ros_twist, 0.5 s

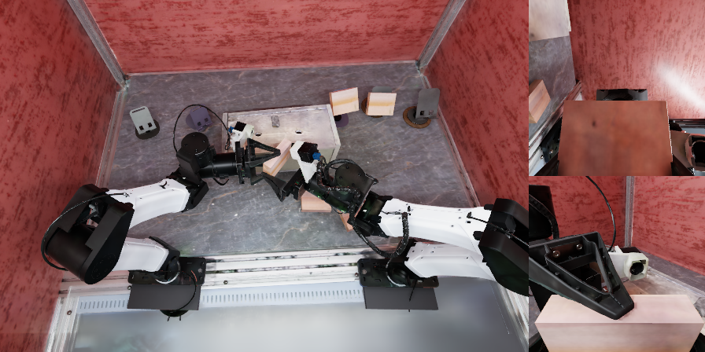R 221 12 224, 58 81 -6, 81 -58 0, 94. L 223 24 221, 12 -99 -2, 0 -2 100, 72. Camera -138 35 845, 46 2 -89, 1 -100 -1

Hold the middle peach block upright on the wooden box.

right_twist: {linear: {x: 0.000, y: 0.001, z: 0.001}, angular: {x: 0.00, y: -0.01, z: 0.00}}
right_gripper: {position: 0.055}
left_twist: {linear: {x: 0.000, y: 0.000, z: 0.000}, angular: {x: 0.00, y: 0.00, z: 0.00}}
left_gripper: {position: 0.031}
